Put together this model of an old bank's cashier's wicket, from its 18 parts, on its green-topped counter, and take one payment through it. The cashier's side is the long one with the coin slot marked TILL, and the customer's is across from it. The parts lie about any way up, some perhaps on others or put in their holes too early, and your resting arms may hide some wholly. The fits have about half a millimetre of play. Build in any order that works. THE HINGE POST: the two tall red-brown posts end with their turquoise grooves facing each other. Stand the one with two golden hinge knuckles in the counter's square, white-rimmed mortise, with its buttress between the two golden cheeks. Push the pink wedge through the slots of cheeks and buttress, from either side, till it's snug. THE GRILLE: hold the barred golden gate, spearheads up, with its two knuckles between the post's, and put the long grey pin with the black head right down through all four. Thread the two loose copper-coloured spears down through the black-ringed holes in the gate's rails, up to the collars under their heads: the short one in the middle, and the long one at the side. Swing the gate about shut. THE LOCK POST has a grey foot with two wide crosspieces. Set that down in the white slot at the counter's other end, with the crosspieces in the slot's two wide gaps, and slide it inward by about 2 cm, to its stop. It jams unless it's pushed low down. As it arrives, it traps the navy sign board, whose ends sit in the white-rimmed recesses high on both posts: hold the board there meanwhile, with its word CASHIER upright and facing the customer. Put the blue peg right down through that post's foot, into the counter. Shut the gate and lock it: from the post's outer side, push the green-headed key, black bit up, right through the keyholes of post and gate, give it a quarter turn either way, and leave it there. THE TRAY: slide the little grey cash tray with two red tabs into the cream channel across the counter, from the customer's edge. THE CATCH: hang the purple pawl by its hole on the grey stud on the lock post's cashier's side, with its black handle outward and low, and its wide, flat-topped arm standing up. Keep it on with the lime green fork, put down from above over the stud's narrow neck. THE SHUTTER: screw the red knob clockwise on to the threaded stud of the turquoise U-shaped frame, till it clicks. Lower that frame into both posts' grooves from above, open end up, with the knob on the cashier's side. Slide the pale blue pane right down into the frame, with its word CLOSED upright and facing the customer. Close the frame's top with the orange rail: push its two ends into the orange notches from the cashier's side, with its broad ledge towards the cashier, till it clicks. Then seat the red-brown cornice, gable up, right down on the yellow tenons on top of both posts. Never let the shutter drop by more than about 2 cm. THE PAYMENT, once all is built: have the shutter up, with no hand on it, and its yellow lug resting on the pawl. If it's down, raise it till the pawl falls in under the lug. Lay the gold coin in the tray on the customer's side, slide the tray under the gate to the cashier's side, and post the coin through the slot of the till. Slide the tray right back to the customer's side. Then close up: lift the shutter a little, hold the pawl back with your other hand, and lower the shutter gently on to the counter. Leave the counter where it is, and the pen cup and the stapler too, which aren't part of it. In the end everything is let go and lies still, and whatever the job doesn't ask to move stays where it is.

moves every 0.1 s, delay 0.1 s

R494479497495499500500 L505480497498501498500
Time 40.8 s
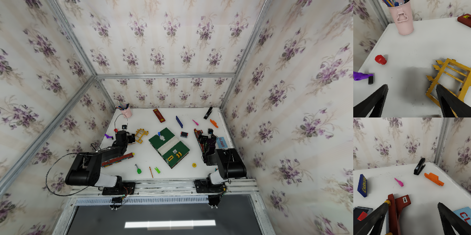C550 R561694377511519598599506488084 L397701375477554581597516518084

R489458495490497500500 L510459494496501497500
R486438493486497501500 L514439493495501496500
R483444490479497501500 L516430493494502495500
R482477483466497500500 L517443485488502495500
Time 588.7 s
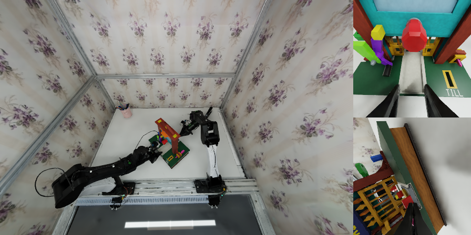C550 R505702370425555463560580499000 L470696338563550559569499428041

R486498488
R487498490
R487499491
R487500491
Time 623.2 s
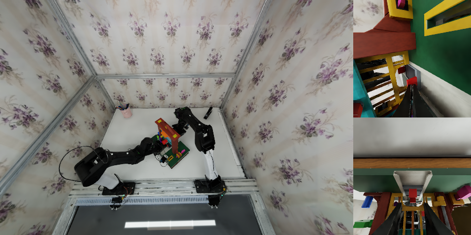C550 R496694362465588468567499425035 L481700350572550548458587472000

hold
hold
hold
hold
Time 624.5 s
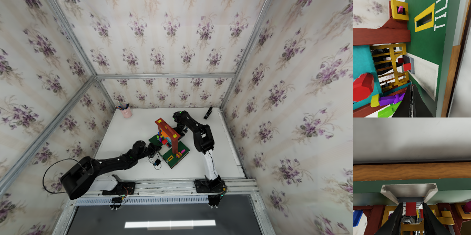C550 R494702359466588466566497425031 L467697345573546551463589472000

R497497498502500501484 L468506502492509496500
R497496498502500501484 L474505505491511494500
R497495498502499501492 L489503510490513492500
R498495497 L500499517490513490500
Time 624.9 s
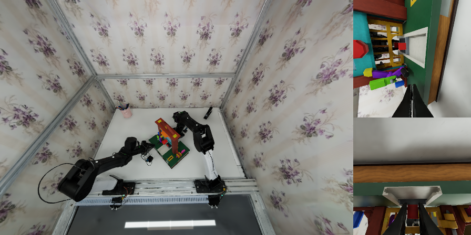C550 R494703360466588467566497425018 L457698350575546548467588466000

R498495497 L512496515492512491500
R498495498 L518496511493510492500
R504495503 L518495506495507494500
R510495508502499501500 L516496506496505496500
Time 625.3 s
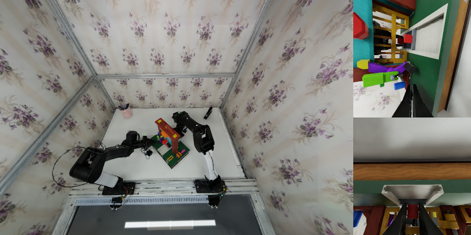C550 R493703359466588468567498426018 L459698358581544539471588462000

R514495512 L512496501497504497500
R516495514 L507497498498503498500
R518495516 L503499495498502498500
R518495515 L502499494498502499500
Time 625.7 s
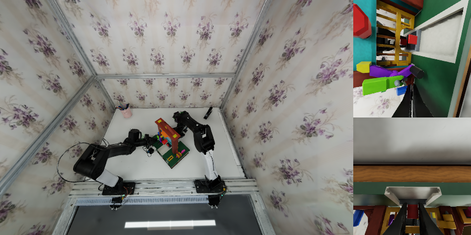C550 R494703360466589468567500426018 L462697361582543537472588462000

R517495515 L502500494498502499500
R516495514 L501501494498502499500
R515495513 L501500495498502499500
R514495512 L501501495
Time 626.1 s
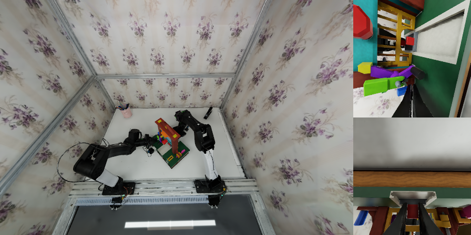C550 R497703363466589469568500426018 L462697360583542537472588462000

R514496512 L500501496
R514496512 L500501497
R512495510 L499501498
R510496508
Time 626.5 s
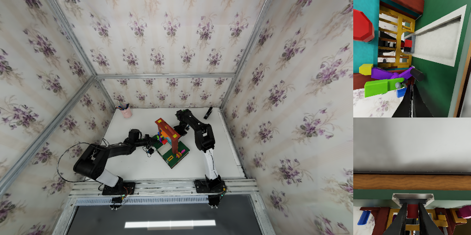C550 R499702365466589469568500426018 L463697360584542535472588461000

R508496507
R508496506
R508496506
R508496507
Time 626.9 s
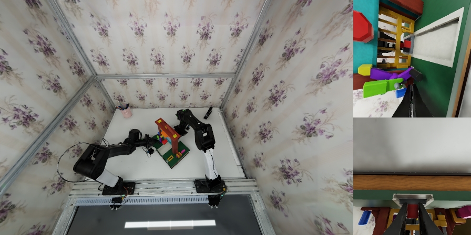C550 R499702365466589469568500427018 L463697359584542535472587460000

R507496506
R504496503
R501496500
R499496498
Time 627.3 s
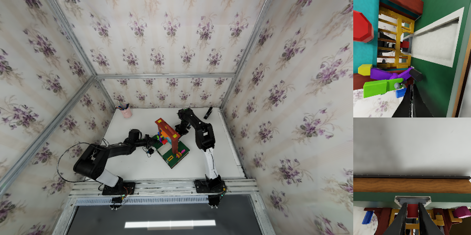C550 R502702367466589469568500427018 L463697359584542535472587460000

R499497498
R499497498
R499497498
R499497499
R499497498
R499497498
R499497499
R499497499
R501499500
R504501502500500500500
R504500502500500500510
R503500502500500500510
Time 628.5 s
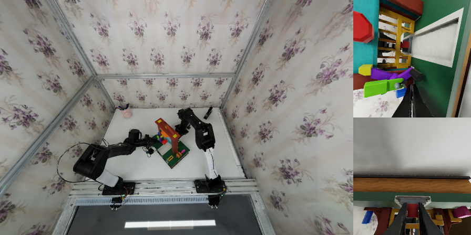C550 R502701367465588468568500427021 L463697359584542535472588460000

R503504502501500499507
R500511500501498497500
R499513501502498497500
R498513503503498497500
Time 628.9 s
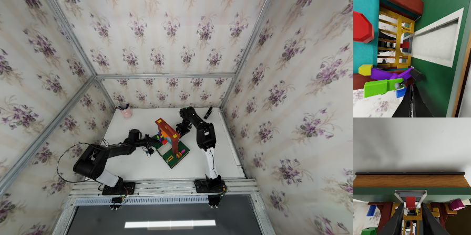C550 R503699367464587467566500425028 L463697359584542535472588460000

R498513503503498497500
R499513502503498497500
R504500505503498498500
R510486509504499498500
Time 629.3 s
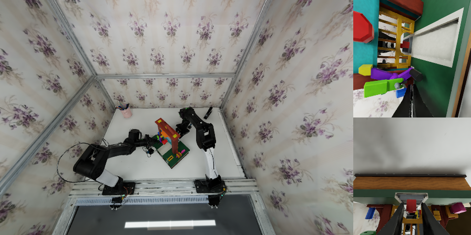C550 R503701368465588468567500426028 L463697359584542535472588460000

R520477512511500497500
R529474510517501496500
R535476503522503496500
R535477502527504498500
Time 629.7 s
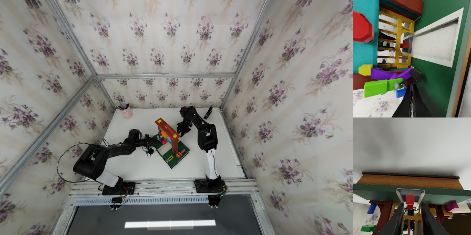C550 R509695368468592479568507427028 L463697359584542535472588461000

R528482500529506500500
R522486500529507502500
R515489497529508504500
R510488495530508505500
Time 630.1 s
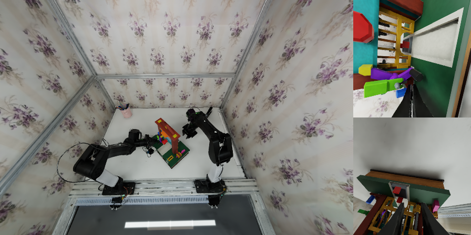C550 R517690361468595500566523428028 L463697359584542535472588461000

R504485491530509507500
R500482491530510508500
R494480488529510509500
R491479486528511510500
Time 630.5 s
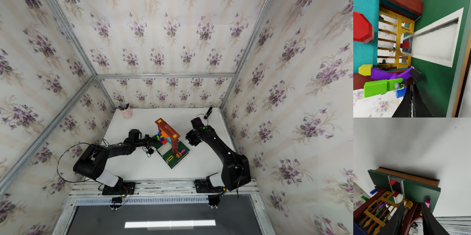C550 R520687351464589527560544433028 L463697359584542535472588461000

R489478486528512511500
R488476486527514512500
R486474487526515513500
R485473487525517513500
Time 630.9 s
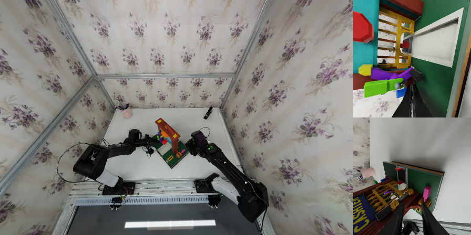C550 R516683338457574552551568447028 L463697359584542535472588461000

R485474489525519513500
R486474491524521514500
R488472495524523515500
R489470497524525517500
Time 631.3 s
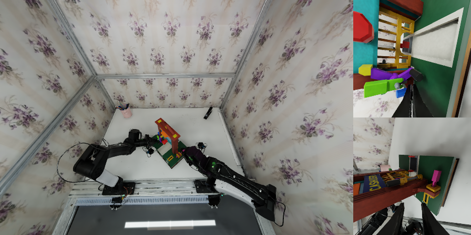C550 R509678329453558567543581460028 L463697359584542535472588461000

R489467499525526518500
R489467501525526519500
R488468504525526518500
R487467504525524517500
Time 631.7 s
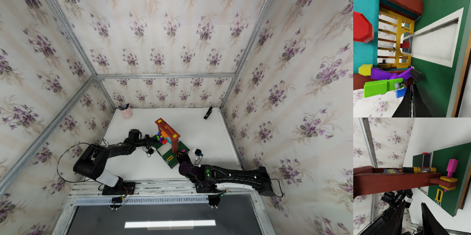C550 R502673324457536583530592475028 L463697359584542535472588461000

R479462509522523518500
R472458512518522519500
R472459519513519518500
R474458521510514518500
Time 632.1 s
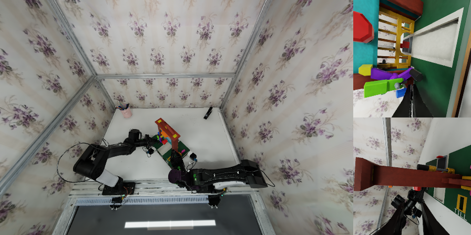C550 R493668325470516594520597490028 L463697359584542535472588461000

R484463519508511517500
R489471519507509514500
R490478517505507510500
R491481517504506509500
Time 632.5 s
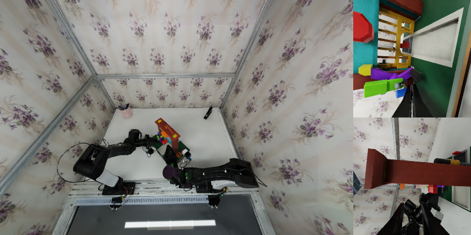C550 R487662330477506597509599496028 L463697359584542535472588461000

R492482514503505508500
R492485512503504506500
R493488512503503505500
R493490512503503505500
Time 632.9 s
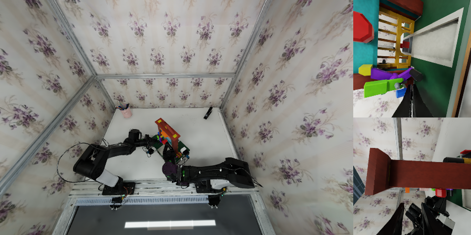C550 R485659334481503598505600498028 L463697359584542535472588461000

R493490512502503505500
R492490511502502505500
R493490509502501504500
R494492507501500504500
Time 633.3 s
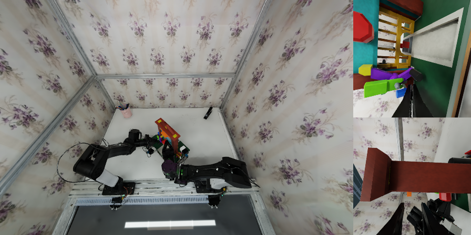C550 R484658336483501599503600499028 L463697359584542535472588461000

R494494505501500503500
R494495504
R495495504
R495495504
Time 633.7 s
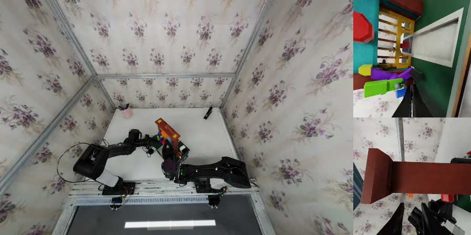C550 R484657336484500599502600500028 L463697359584542535472588461000

R496496503
R497497502
R498499501
hold
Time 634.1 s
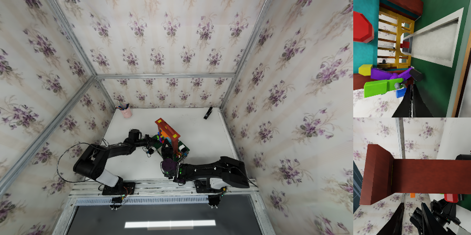C550 R483656337484500599500600500028 L463697359584542535472588461000

hold
hold
hold
R499500507
R498500514
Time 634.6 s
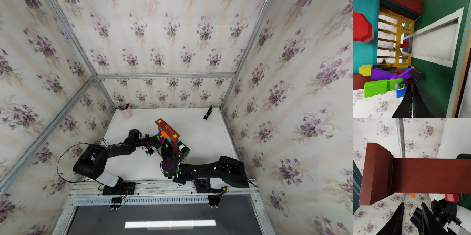C550 R483656338484500599500600500028 L463697359584542535472588461000

R497500517
R496500516500500501500
R496500509
R496499507
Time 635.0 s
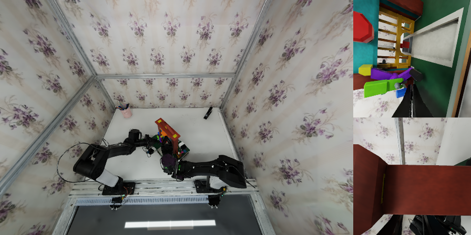C550 R482657343486500599500600500028 L463697359584542535472588461000

R496499506
R497499505500499501485
R498500502500499500485
R499500500500499500491
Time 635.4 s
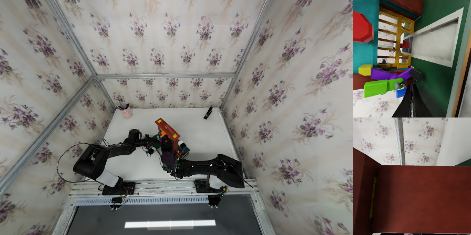C550 R482656345485500599500600500017 L463697359584542535472588461000

hold
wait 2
L502501498
L503501497501501500500
R500498500 L503501496
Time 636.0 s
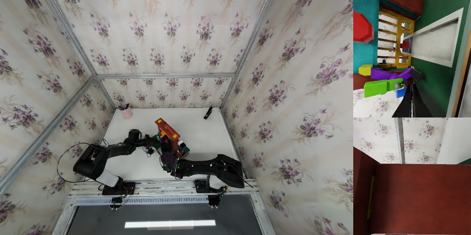C550 R481656345485500599500600500013 L463697359584542535472588461000

R500496500 L504501496
R500495500 L504500497
R500494500 L503499499
R501494499 L502499500
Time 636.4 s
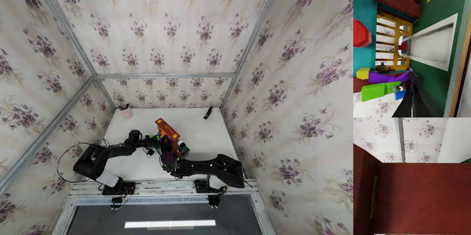C550 R481656345485500599499600500013 L463698358584542534472588461000

R501492499
R502493499
R502493499
R502493499
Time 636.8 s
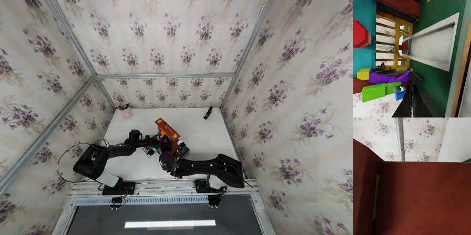C550 R481656345485500599501600500013 L464698358584542535471588462000

R502493499
R502493499
R502493499
R502493499
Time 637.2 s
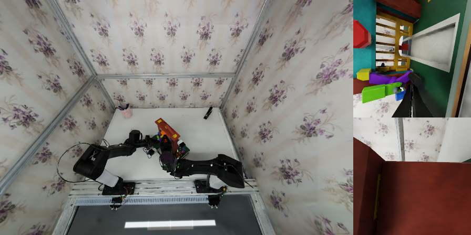C550 R481655345485500599501600500013 L464698358584542535472588462000

R502494499
R501496500
hold
hold
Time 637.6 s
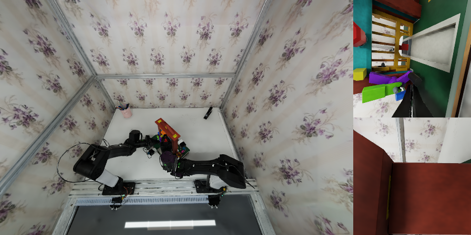C550 R481654345484500599500600500013 L464698358584542535472588462000

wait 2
L501499499501500501500
R501499500 L503499497
L504498496500499500500
L503499496
L503499496
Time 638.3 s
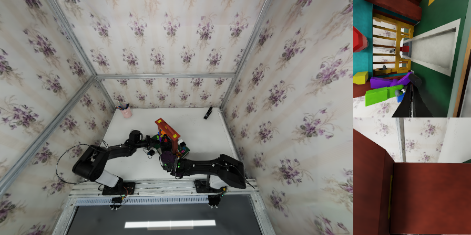C550 R481654345484500599500600500013 L465697357584542535472588462000

L503498497
L504497496
L503497496
L502499497
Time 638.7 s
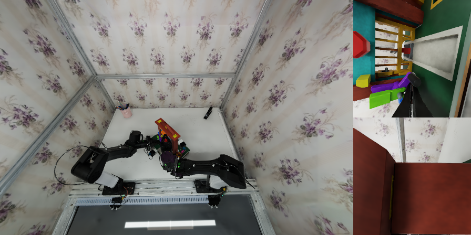C550 R481653345484500599500600500013 L466696356584541536472589463000

L501501498
L500503498
L500503498
L500504498
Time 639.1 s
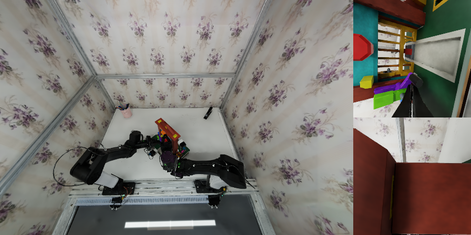C550 R481653345484500599499600500013 L466695356583541536472589463000

L500503498
L500503498
L500503498
L500503498
L500503498
L500503498
L500503498
L500502498
L500502498
L500502499
L500502499
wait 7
R500503500
R500506500
R500509500
R500512500
R500516501
R500520501
R499524502
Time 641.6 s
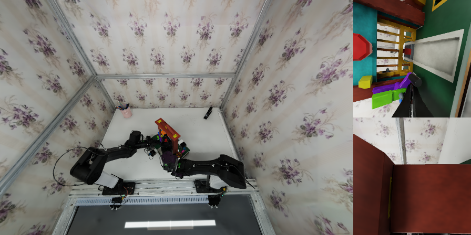C550 R482654345484499599497600501013 L466695356583542536472588462000

R498527501
R498527501
R498526501
R499525500
